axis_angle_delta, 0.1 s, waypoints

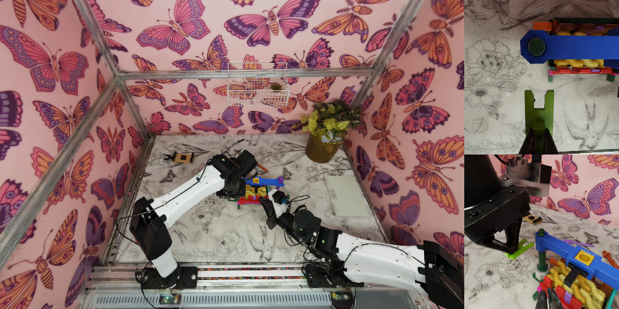R 211 -41 208, 76 64 -16, 64 -77 0, 0. L 254 69 184, 23 -3 -97, -5 -100 2, 9. Camera -120 61 885, 63 1 -78, -1 -100 -2

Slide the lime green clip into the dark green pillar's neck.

right position: 0.0 0.0 0.0; rotation: 0.35 0.11 0.93 0.5
left position: 0.5 0.4 0.3; rotation: 0.59 -0.78 0.21 1.7; gripper: 0.0
